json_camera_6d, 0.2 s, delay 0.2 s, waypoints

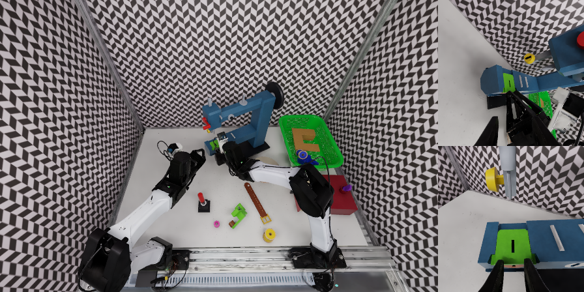R -1 12 918, -42 -37 83, 89 -36 29, 25. L -84 35 814, 29 -48 83, 56 -62 -56, 36. Camera 884, -2 -63 -78
{"right": {"position": [-0.001, 0.012, 0.918], "rotation": [-0.192, -0.857, -0.479, 0.888, -0.359, 0.286], "gripper": 0.025}, "left": {"position": [-0.084, 0.035, 0.814], "rotation": [-0.780, -0.619, -0.090, 0.555, -0.619, -0.555], "gripper": 0.036}}

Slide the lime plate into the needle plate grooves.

{"right": {"position": [-0.005, 0.006, 0.923], "rotation": [-0.198, -0.856, -0.477, 0.886, -0.365, 0.287], "gripper": 0.024}, "left": {"position": [-0.083, 0.035, 0.814], "rotation": [-0.780, -0.618, -0.097, 0.557, -0.616, -0.558], "gripper": 0.036}}
